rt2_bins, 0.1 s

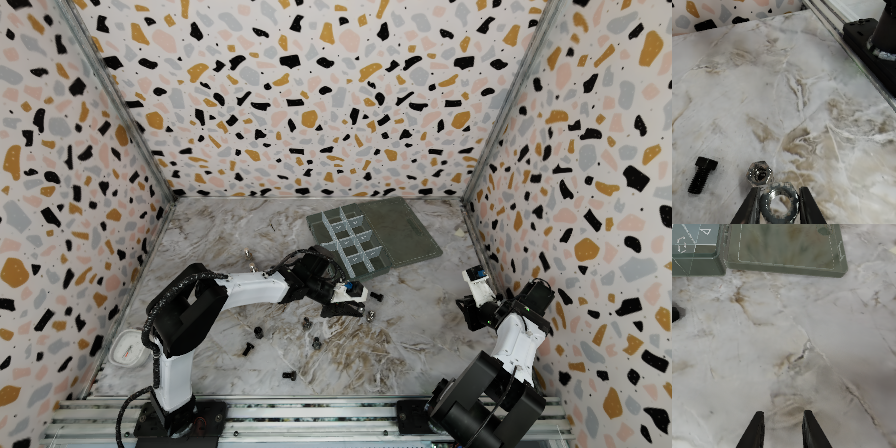R 246 -397 123, 68 24 -69, 33 -94 0, 25. L 236 -120 99, -21 -84 -50, -96 27 -6, 24. Camera -131 -47 883, 65 -2 -76, -1 -100 1

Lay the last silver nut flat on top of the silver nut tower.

0 128 128 128 128 128 128 188 130 123 126 122 131 130 255
